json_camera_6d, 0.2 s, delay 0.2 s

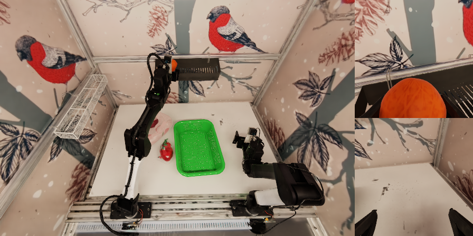R 410 99 868, 21 -63 75, 98 14 -16, 94. L -36 -304 822, 21 -85 48, 98 22 -5, 69. Camera 864, -1 -64 -77
{"right": {"position": [0.410, 0.099, 0.868], "rotation": [0.007, -0.767, -0.642, 0.977, 0.142, -0.158], "gripper": 0.094}, "left": {"position": [-0.036, -0.304, 0.822], "rotation": [0.057, -0.476, -0.877, 0.975, 0.216, -0.053], "gripper": 0.069}}

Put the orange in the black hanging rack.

{"right": {"position": [0.410, 0.099, 0.868], "rotation": [0.008, -0.766, -0.642, 0.977, 0.142, -0.158], "gripper": 0.094}, "left": {"position": [-0.033, -0.302, 0.837], "rotation": [0.050, -0.473, -0.880, 0.970, 0.233, -0.070], "gripper": 0.064}}
